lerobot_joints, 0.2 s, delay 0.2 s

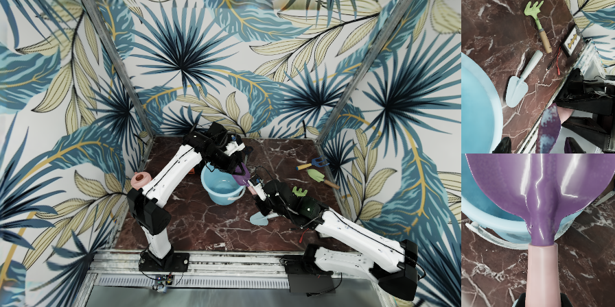R joints 55 62 56 -39 14 2, 215 -71 223, 57 43 -70, 69 -72 12, 22. L joints -32 103 111 -73 41 -6, 283 2 290, -8 -72 -69, -55 -55 64, 42. Camera -97 47 886, 62 -1 -78, 1 -100 3
{"right_j1.pos": 55.1, "right_j2.pos": 61.9, "right_j3.pos": 56.4, "right_j4.pos": -39.3, "right_j5.pos": 13.6, "right_j6.pos": 1.9, "right_grip.pos": 23, "left_j1.pos": -32.2, "left_j2.pos": 102.8, "left_j3.pos": 111.5, "left_j4.pos": -73.1, "left_j5.pos": 41.4, "left_j6.pos": -5.7, "left_grip.pos": 45}

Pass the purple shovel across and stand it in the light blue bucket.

{"right_j1.pos": 55.1, "right_j2.pos": 61.9, "right_j3.pos": 56.4, "right_j4.pos": -39.3, "right_j5.pos": 13.6, "right_j6.pos": 1.9, "right_grip.pos": 0, "left_j1.pos": -32.2, "left_j2.pos": 101.1, "left_j3.pos": 109.8, "left_j4.pos": -70.1, "left_j5.pos": 39.8, "left_j6.pos": -6.8, "left_grip.pos": 38}
